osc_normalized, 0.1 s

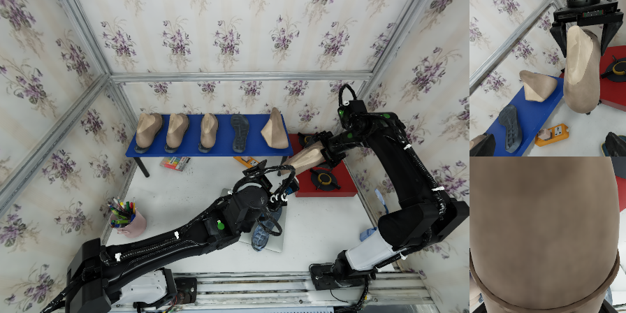R 347 -245 267, 33 35 -88, -78 -42 -46, 77. L 235 -61 322, 78 -61 -14, -55 -57 -61, 94. Camera -74 83 789, 64 -6 -76, -8 -100 1

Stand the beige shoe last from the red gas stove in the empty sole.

[-0.001, 0.072, 0.025, 0.017, -0.058, 0.071, 0.24, 0.000, 0.000, 0.000, 0.000, 0.000, 0.000, -1.00]
